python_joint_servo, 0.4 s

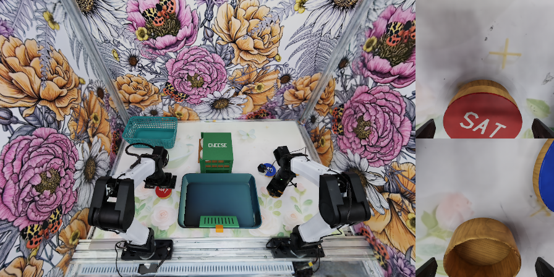R joints 5 92 51 -48 -1 -44, 256 -280 40, 2 0 -100, 76 -65 2, 93. L joints -6 91 53 -49 0 -4, 262 273 49, 4 0 -100, -4 -100 0, 93. Camera -133 47 886, 64 1 -77, -1 -100 -2
right.servo_j([0.092, 1.604, 0.895, -0.842, -0.009, -0.775])
right.gripper.move(0.093)
left.servo_j([-0.112, 1.592, 0.918, -0.858, -0.005, -0.073])
left.gripper.move(0.093)

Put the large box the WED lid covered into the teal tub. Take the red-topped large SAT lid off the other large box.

right.servo_j([0.089, 1.634, 0.876, -0.826, -0.007, -0.770])
right.gripper.move(0.094)
left.servo_j([-0.111, 1.626, 0.902, -0.853, -0.005, -0.081])
left.gripper.move(0.094)
